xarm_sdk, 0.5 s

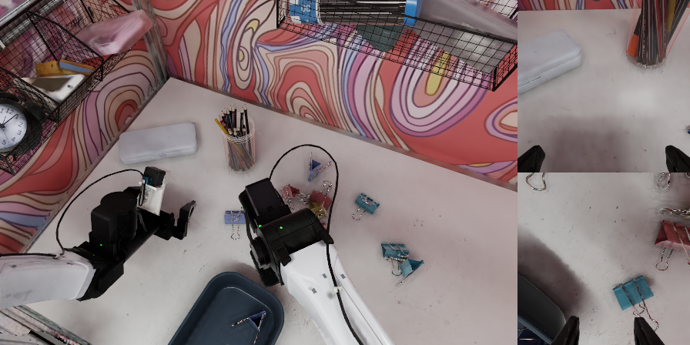R 327 20 99, 22 0 -98, 71 -68 16, 43. L 366 304 67, 87 2 -49, 1 -100 -2, 93. Camera 135 -10 722, 48 21 -85, 40 -92 0
right.set_servo_cartesian([326.9, 20.5, 99.5, 170.4, -8.5, 47.7])
right.set_gripper_position(387)
left.set_servo_cartesian([366.2, 304.0, 67.1, -178.2, -60.8, -0.8])
left.set_gripper_position(846)

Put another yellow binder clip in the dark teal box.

right.set_servo_cartesian([402.1, 16.9, 109.8, 163.8, -19.2, 35.7])
right.set_gripper_position(390)
left.set_servo_cartesian([366.3, 304.0, 67.2, -178.2, -60.8, -0.8])
